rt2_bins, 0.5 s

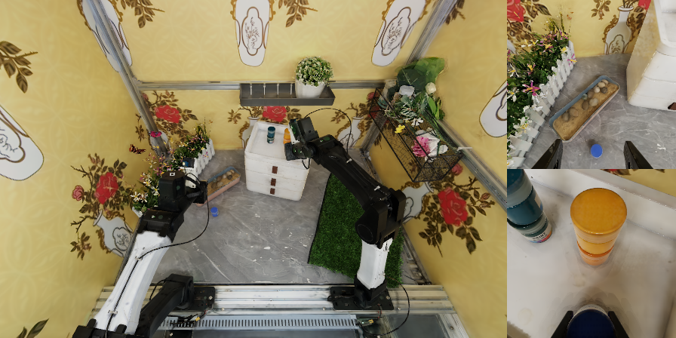R 483 -91 263, 68 14 -72, 21 -98 1, 32. L 316 259 280, 87 -13 -48, -14 -99 0, 52. Camera -129 59 875, 65 1 -76, 0 -100 -1

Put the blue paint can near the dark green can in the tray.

0 128 128 128 128 128 128 255 128 128 128 128 128 128 113
